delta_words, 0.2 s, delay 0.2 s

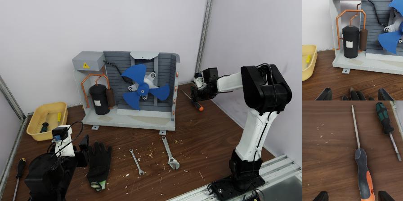R 265 548 778, -12 71 69, 97 -6 23, 56. L -256 451 383, -5 7 100, 100 0 5, 56. Camera 657, 0 59 80, 100 0 0

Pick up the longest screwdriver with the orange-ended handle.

R right 9 down 20 away 26 tipnear 17 ccw 4 tipright 3 L right 59 up 26 near 22 tipaway 1 cw 13 tipright 1 close 1
